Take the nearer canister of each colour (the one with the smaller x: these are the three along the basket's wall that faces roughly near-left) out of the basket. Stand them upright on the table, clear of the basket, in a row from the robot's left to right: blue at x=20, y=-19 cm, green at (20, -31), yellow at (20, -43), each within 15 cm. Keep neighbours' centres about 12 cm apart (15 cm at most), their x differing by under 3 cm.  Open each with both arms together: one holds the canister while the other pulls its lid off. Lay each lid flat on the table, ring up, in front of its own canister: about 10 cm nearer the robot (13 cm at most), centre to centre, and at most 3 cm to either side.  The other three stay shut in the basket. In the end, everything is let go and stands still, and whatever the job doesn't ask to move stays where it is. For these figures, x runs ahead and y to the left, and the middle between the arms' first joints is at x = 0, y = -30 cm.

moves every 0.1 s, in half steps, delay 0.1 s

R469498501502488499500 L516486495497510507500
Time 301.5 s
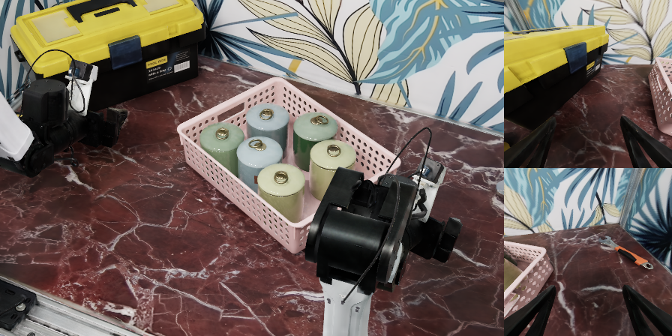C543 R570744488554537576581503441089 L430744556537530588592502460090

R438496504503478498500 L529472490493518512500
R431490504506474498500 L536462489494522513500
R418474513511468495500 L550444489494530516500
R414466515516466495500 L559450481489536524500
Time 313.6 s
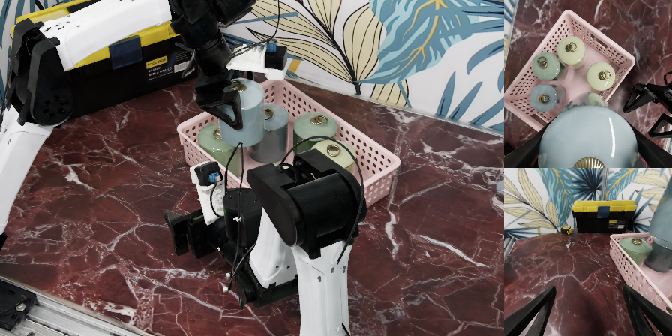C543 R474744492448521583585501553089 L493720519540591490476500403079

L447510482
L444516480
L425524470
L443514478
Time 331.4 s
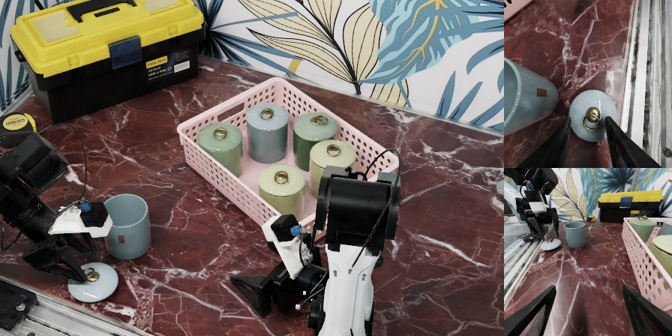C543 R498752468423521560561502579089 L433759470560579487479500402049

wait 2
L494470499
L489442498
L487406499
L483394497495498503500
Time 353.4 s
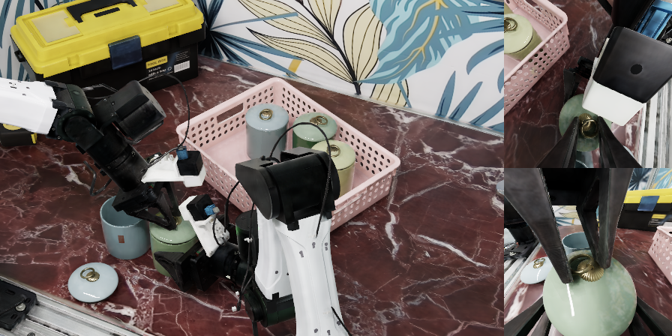C543 R466755482421519559560500580079 L467742479555582486480497402027

R512526500492504495490 L512470504503502491490
R510520501495504496490 L514474503504504488490
R510516501495504496490 L516476502504504488490
R510514501495504496490 L517476503504504488490
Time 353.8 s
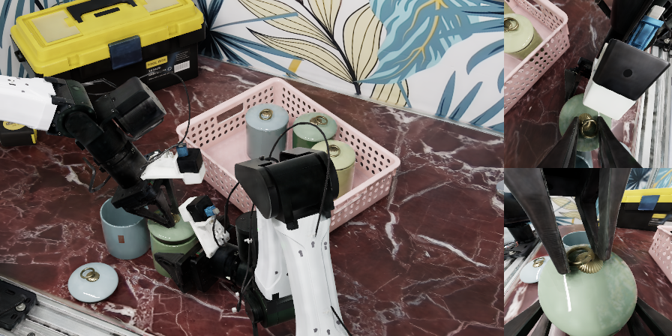C543 R466755482422520559560500580079 L467741479554583486480496402027

R510506501495504496490 L517476503504504488490
R510502501493504497490 L517476503504504488490
R509496499493504497490 L517480503504502488490
R506496498 L516482502502502489490
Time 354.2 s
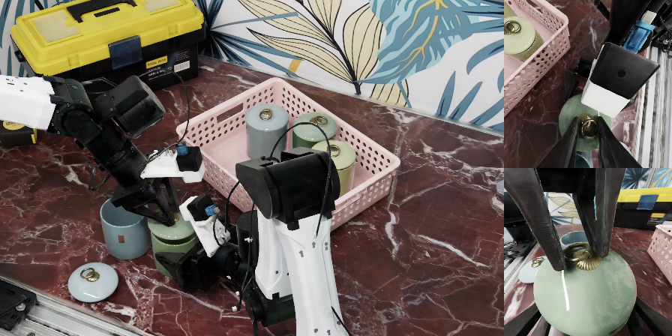C543 R467755483423521560561501579079 L467740480556582486480497402027

R503496498 L514488503502502492490
R501496497 L510492501501502494490
R501496497 L507496500
R501496497 L504498499
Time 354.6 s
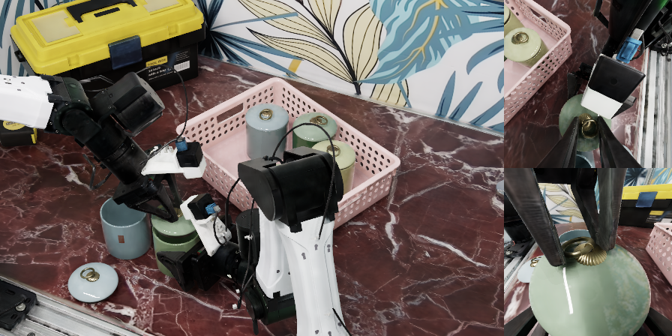C543 R467756483423523560562501579079 L469738480558580487479499402027

R501496497
R501496497
R501496497
hold
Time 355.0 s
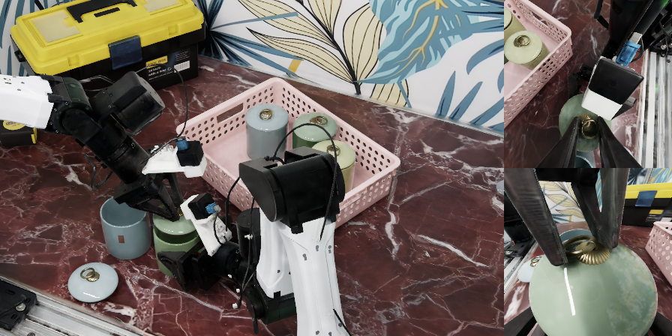C543 R467755483424523560562502578079 L469738480559580487479499402027

hold
hold
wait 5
R500496500503498501514 L487498484
R502496499503498501512 L476494470
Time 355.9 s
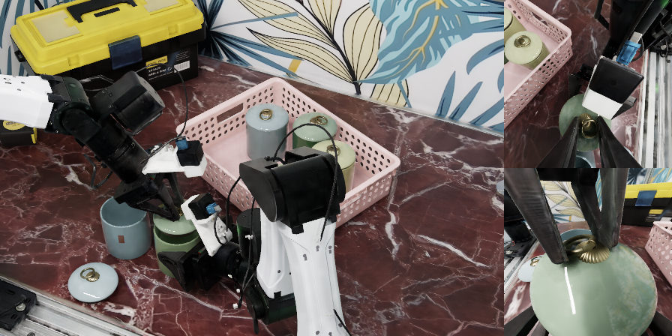C543 R468755482424524560562502578080 L469738480559580487479499402027

R507496496503498501509 L463494455
R510500489 L451500444
R516502480 L445518441498496508490
R521502477 L446528442498492511490
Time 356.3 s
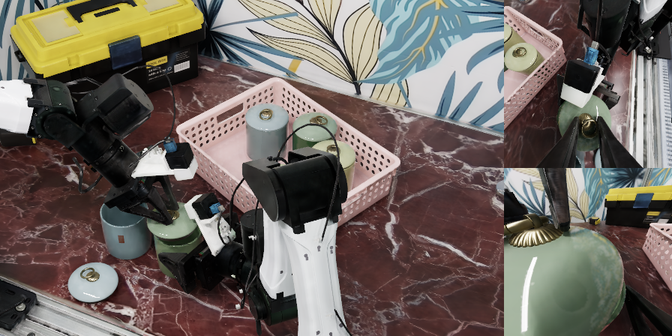C543 R469755482424522561563501578089 L467734472562577485476501403027

R527498473 L449532445499490510490
R532494469 L451532446499490510490
R548494464502498499500 L457536456501488509490
R561496458501498497500 L463542465501486509490
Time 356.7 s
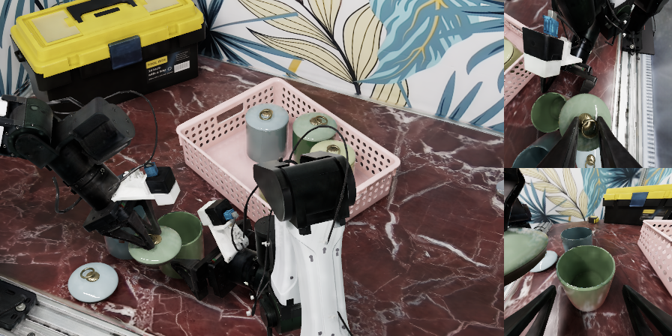C543 R476754477425523562564502577089 L460735459561577483473499404027

R543500467 L473540484502486511490
R544506469499496496500 L484548498503486508490
R550516470496494493500 L495554508504488502490
R562522464493496493500 L495566508504490502490
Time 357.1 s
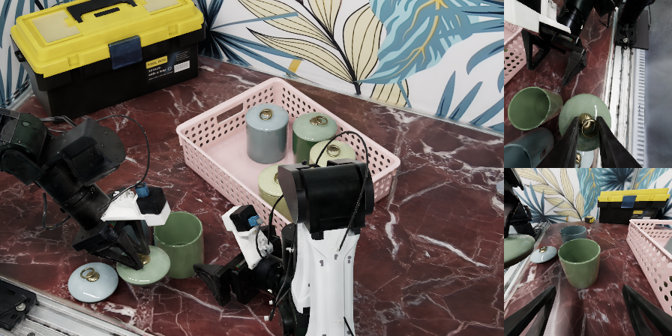C543 R486753473427523564566501575089 L457740456559579484476498403027

R568528465492498491500 L498572508504492502490
R564536458488494493500 L504570507504494499490
R563540457487494494500 L507568507503494498490
R565536460486496497500 L505562508503494498490
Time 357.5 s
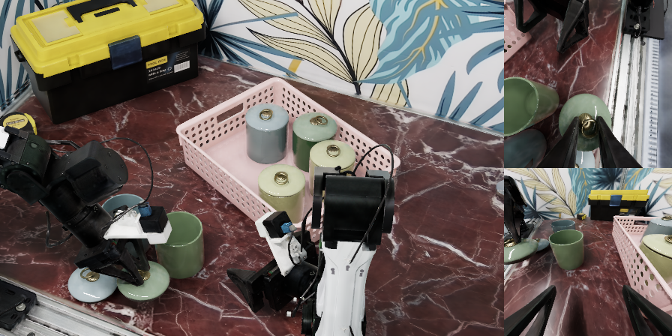C543 R499753472432525569571498571089 L456749456557581485477498403027

R564534463487498499500 L505552508502494496490
R561532465487498502500 L505546508504494495490
R554528472487500506500 L503538508504494495490
R542522480489500509500 L501530509503494498490
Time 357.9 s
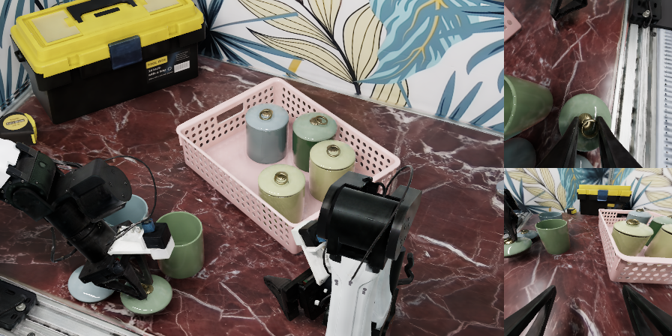C543 R516756469439528574576496564089 L457757456558580485477498403027

R530518480490498511500 L499524510503494498490
R522514483492498510500 L498522508
R516512487492498510500 L493526507
R510510489493498512500 L491526508502496503490
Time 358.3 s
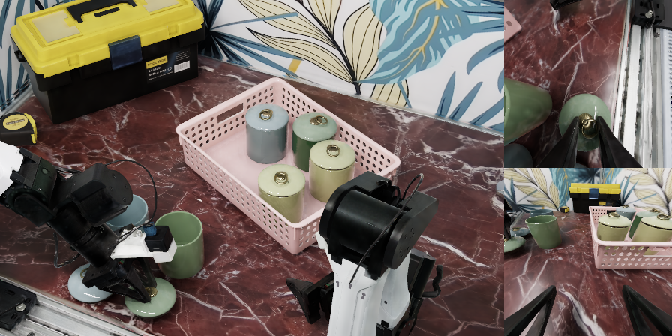C543 R523757469442528577579497561089 L458758456560579485477499403027

R506510491495496510500 L489524509502496503490
R506508491495498510500 L489524509502496503490
R506510491493498512500 L487524506
R501512490492498510500 L487524506503496505490
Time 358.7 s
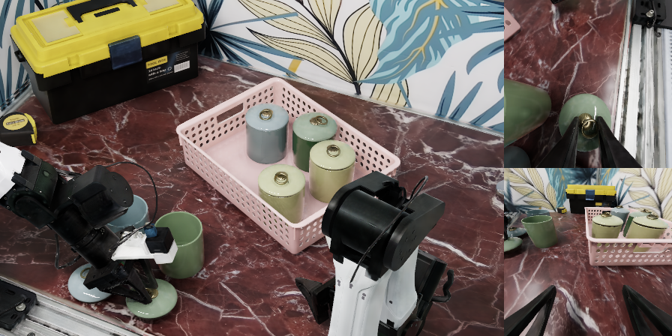C543 R526756469443526578580496560089 L458759456560579485477499403027

R495512492492496510500 L487522506503496505490
R490512492492494510500 L487520506
R490510492492494510500 L488520508502496503490
R490510492493494512500 L488520508502496503490
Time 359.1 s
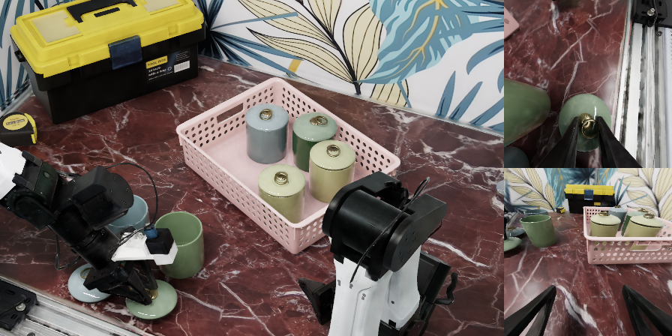C543 R526756468444527578580496559089 L458759456560579485477499403027

R490510492493496512500 L488512508502496503524
R490510492492496510500 L493500504502498503524
R494506494494498506500 L498494504503498501518
R496502498 L497494502
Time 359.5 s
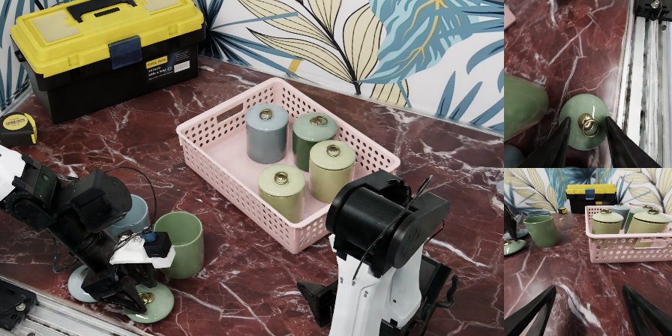C543 R526757468441526577580500561089 L457761456559580486478499403049

L498494504
L498496504
L497496502
L497496502
L497496502
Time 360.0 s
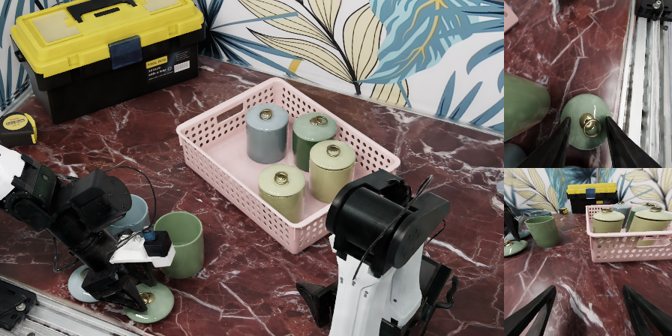C543 R525758467441526576579502561089 L457761456559580487478500402049

hold
hold
hold
L504496499
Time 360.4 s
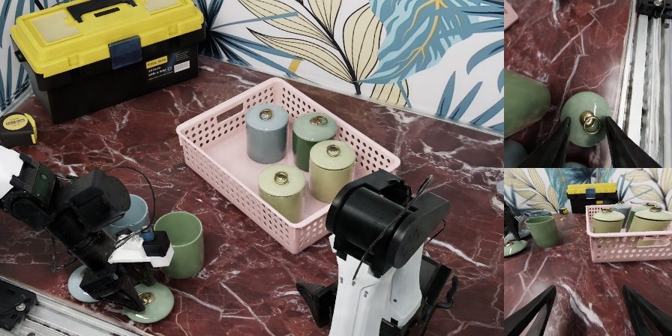C543 R525758467441526576579502561089 L456761456558580487479500402049

L504496499
L504496499
hold
hold
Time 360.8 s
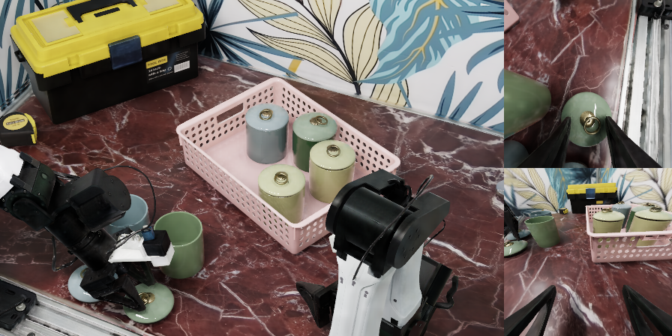C543 R525758467441526576579502561089 L457760456558580487479500402049

L496470498
L489440498
L487402499
L481388500
L493404519500492514500
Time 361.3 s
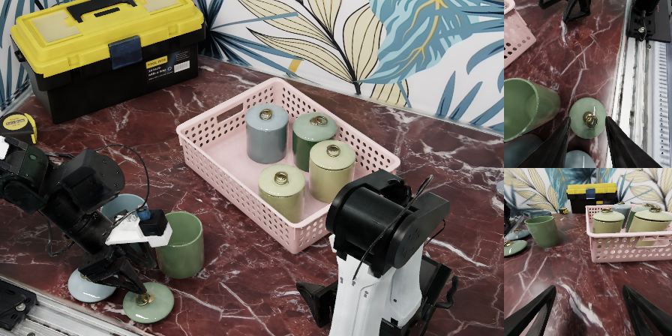C543 R525758467441526576579502561089 L458747456564576487479501402049

L506426534498486523500
L520464549499480527540
L531490559497476528540
L536502558498476525522
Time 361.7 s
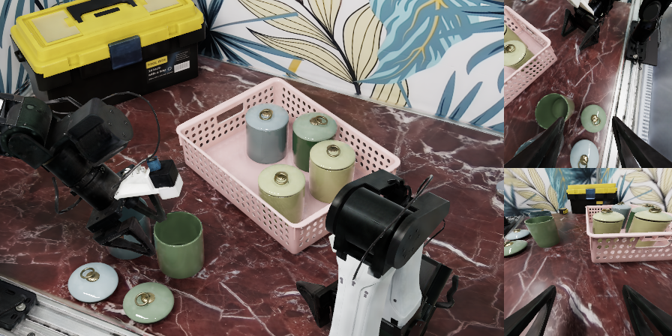C543 R525758468441526576579501561089 L465730463562578492488500401088

L522508541498484518500
L529508541497484514500
L536512548499482513500
L555514559497478514500
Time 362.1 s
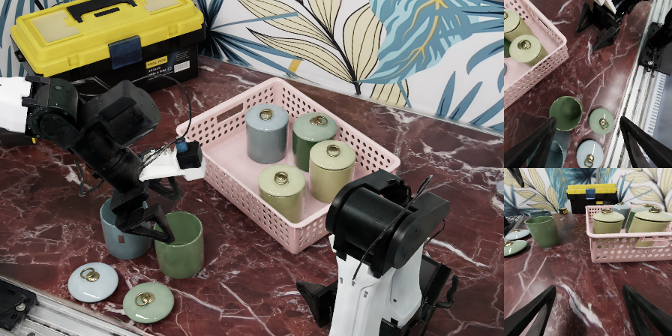C543 R525758468441526576579501561089 L471729470556582497497498400089

L541514545498482511500
L540514546498482511500
L542514549498482511500
L558516563499478513500
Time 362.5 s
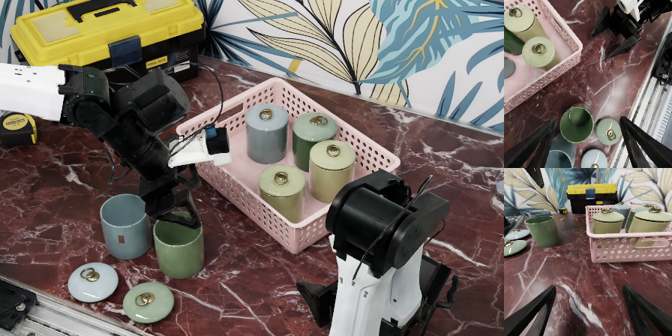C543 R525758468441526576579501561089 L478729476554584501506497400089

L542520549499482510500
L539522549499480513500
L540522550499480513500
L556518564497476514500
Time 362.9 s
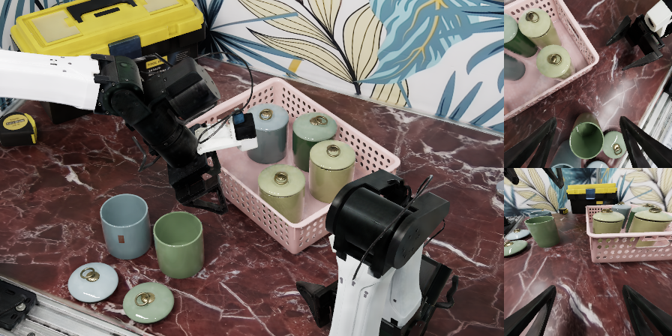C543 R525758467441526576579501561089 L487730484551586506515497401089

L538524551499480513500
L533530550497480514500
L533534550497478517500
L548534562497476517500
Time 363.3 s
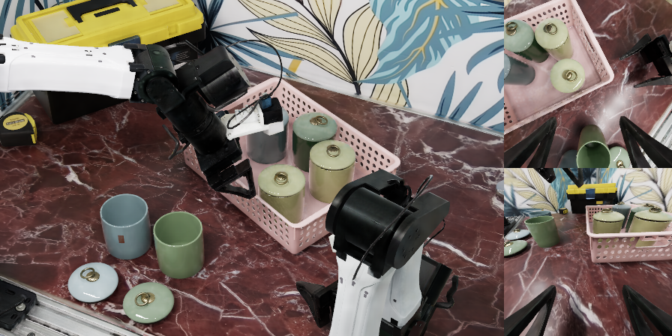C543 R525758467441526576579501561089 L496730492548587510525498403089

L533534550498480516500
L523542542497482517500
L515542538497482517500
L522542538497482514500
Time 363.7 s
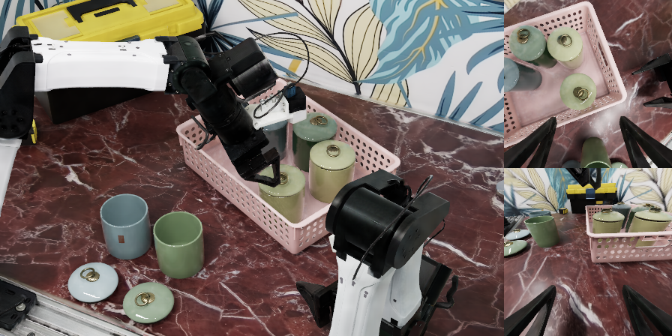C543 R525758467441526576579501561089 L505731500544589514534498406089

L517544537497484514500
L508544531497486514500
L505538526497488514500
L501536521499490513500
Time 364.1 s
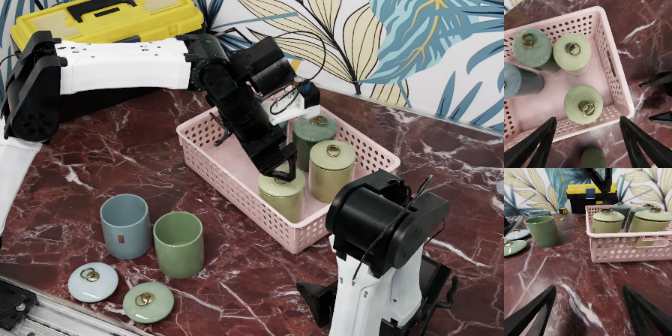C543 R525758467441526576579501561089 L510734505541590517541498409089

L500536519499492513500
L498538518499492513500
L500538519497492514500
L500538522496492512500
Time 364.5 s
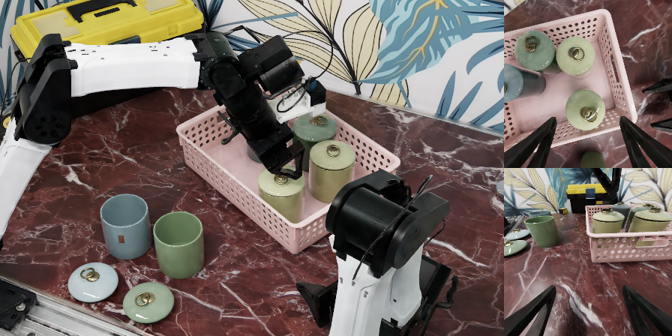C543 R525758467441526576579501561089 L512734506540590518543499410089

L498538518498494511500
L490536514498496511500
L488534508498496511500
L490532507498496511500
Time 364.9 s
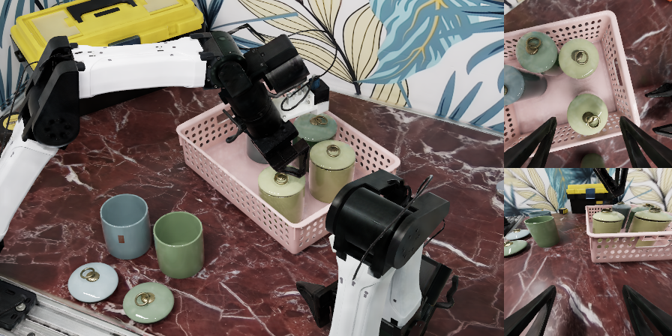C543 R525758467441526576579501561089 L513735508538591518545499411089

L490532507499498510500
L493532507499498510500
L492530505498498508500
L491522504498498508500
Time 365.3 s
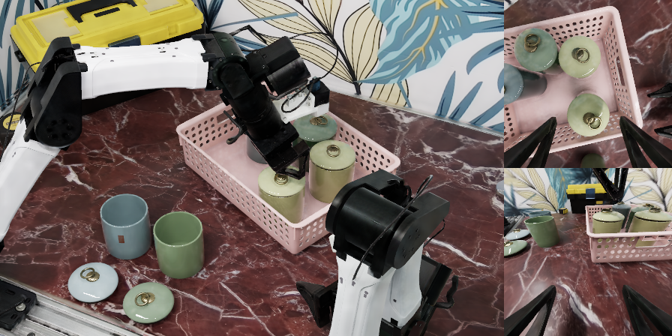C543 R525758467441526576579501561089 L513738508536592518546500411089

L494510502
hold
hold
L503496501
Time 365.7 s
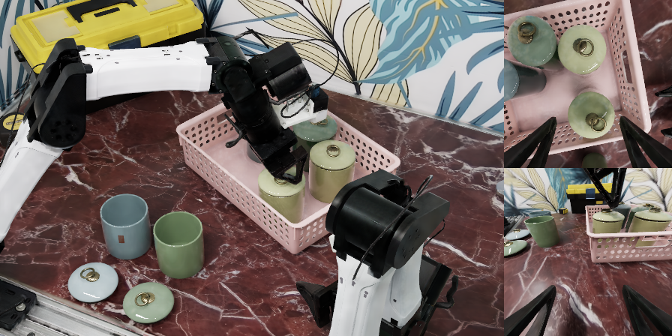C543 R525758467441526576579501561089 L511740509533593518546500411089

L503496501
L503498501
hold
hold
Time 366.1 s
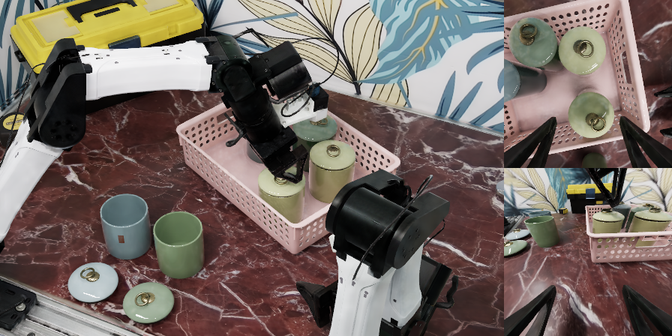C543 R525758467441526576579501561089 L512739509534592518547500412089

hold
L502506496
L501512494
L502526492
L501540490
L501550490
L503544493
L508534497501502494500
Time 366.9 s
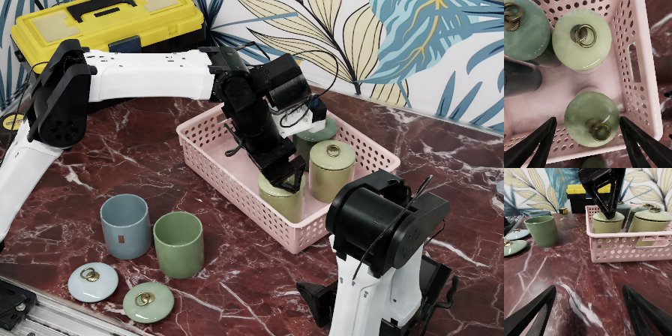C543 R525758467441526576579501561089 L511746508532593517547500412089

L506524498
L502524496
L504518495
L504520495
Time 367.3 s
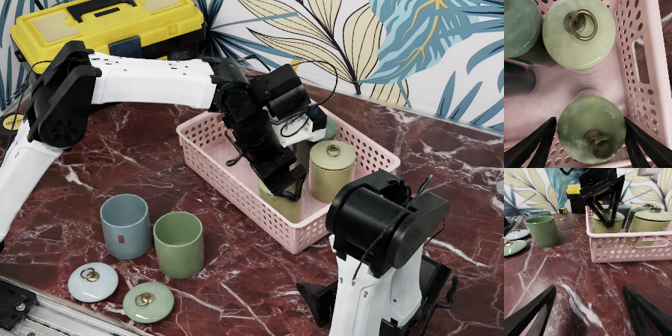C543 R525758467441526576579501561089 L511749508533593517547500412089

L503520493
L503518493
L501518494
L501518494
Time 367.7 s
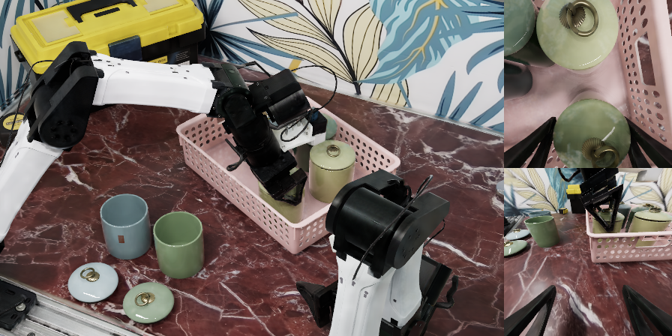C543 R525758467441526576579501561089 L512752508534592518547500412089

L500514493
L500512493
L498512494
L497512492
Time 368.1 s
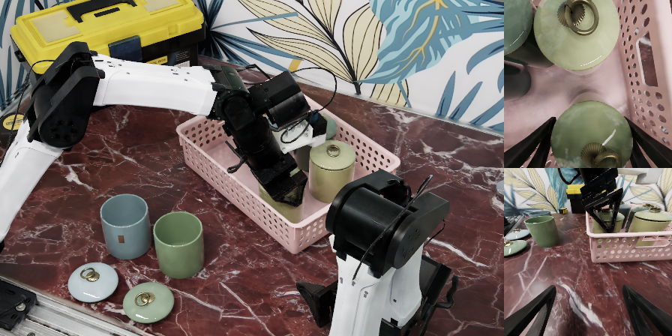C543 R525758467441526576579501561089 L512752508534592518547500412089

L497510492
L498508494
L501500497502502499460
L502498499502500499460
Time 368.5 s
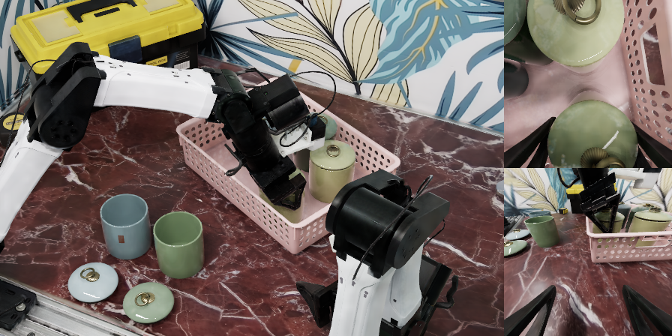C543 R525758467441526576579501561089 L511754508534593518547500412084

L500498500502500499460
L498498501502500499460
L498498501502500499460
hold
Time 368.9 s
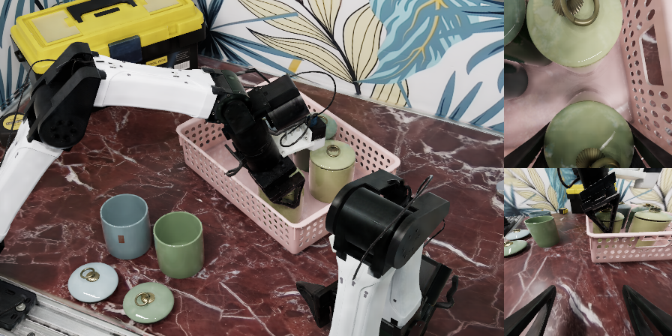C543 R525758467441526576579501561089 L512754508534592518547499412079

hold
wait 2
L503470505
L508442509
L510414508501502502490
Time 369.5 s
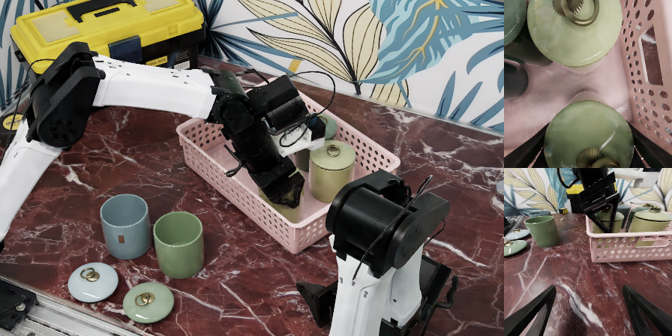C543 R525758467441526576579501561089 L511754508533593518547500412079

L517388508501504497490
L516380506501506494490
L506386498499512496490
L498396489499518498490
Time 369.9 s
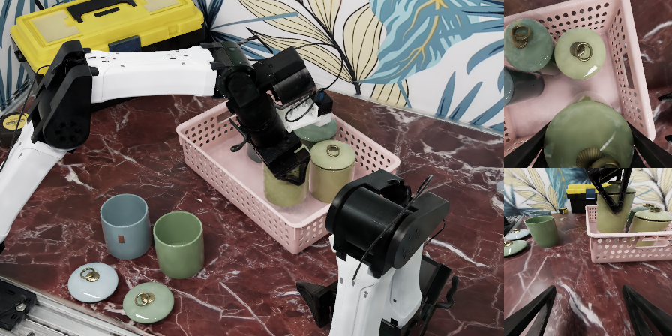C543 R525758467441526576579501561089 L514740509535592519545501411079

L493404486499520498490
L485416462497524499490
L478424440494528499490
L479442439494524499490
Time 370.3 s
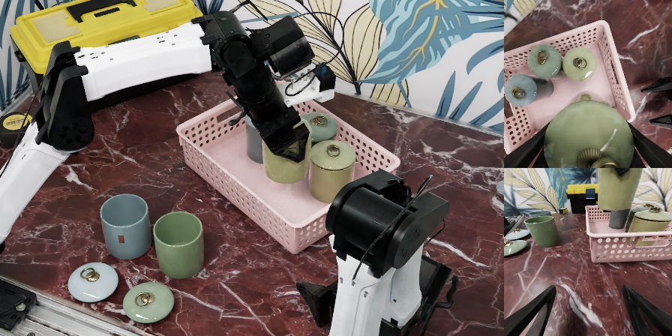C543 R525758467441526576579501561089 L512728508535592517537503407079

L477442424495524496490
L477436410496524491490
L472432399497524488490
L486426423498518482490
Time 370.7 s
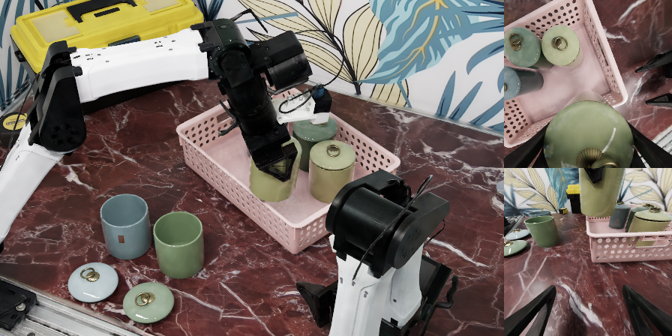C543 R525758467441526576579501561089 L507730496528595510525503403079

L493428428497518478490
L495436429497518478490
L487444418497520481490
L492442433497516481490
